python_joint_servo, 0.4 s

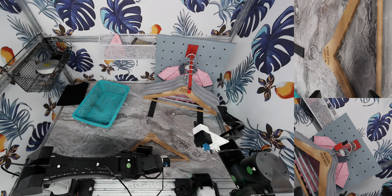R joints 2 22 61 -38 -13 -56, 165 -263 423, 97 25 2, 12 -55 83, 93. L joints -83 97 68 -36 -31 22, 139 -71 118, 56 -29 -78, -81 2 -59, 53. Camera -55 -61 798, 63 0 -78, 0 -100 0
right.servo_j([0.029, 0.376, 1.069, -0.662, -0.224, -0.978])
right.gripper.move(0.093)
left.servo_j([-1.442, 1.698, 1.194, -0.626, -0.538, 0.378])
left.gripper.move(0.053)

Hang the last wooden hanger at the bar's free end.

left.servo_j([-1.465, 1.663, 1.197, -0.795, -0.389, 0.225])
